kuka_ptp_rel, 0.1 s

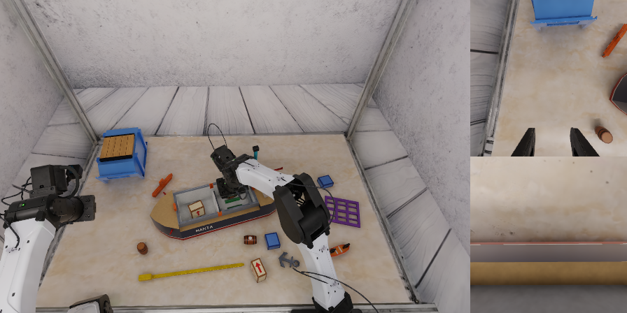R joints 35 126 98 -45 6 18, 417 -39 44, 31 9 -95, 26 -97 -1, 41. L joints 14 62 60 -56 0 8, 263 372 200, 53 13 -84, 12 -99 -8, 33. Camera -136 -49 865, 66 -1 -75, -2 -100 -1

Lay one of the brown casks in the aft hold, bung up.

R: PTP_REL {A1 0.00, A2 0.10, A3 0.25, A4 -0.21, A5 -0.02, A6 0.03}
R: GRIP(34.0)
L: GRIP(33.9)
